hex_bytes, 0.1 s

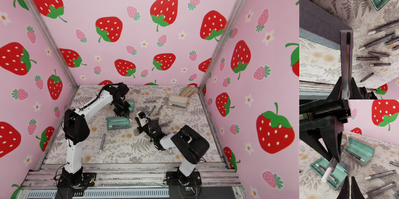R -65 762 473, -66 17 73, 74 0 67, 5. L -132 758 496, 29 96 -4, 76 -21 61, 14. Camera 893, 2 76 65, 100 -3 0

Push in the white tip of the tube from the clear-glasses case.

7FD8007F2800800800F517AF7657BB82F800877FFF
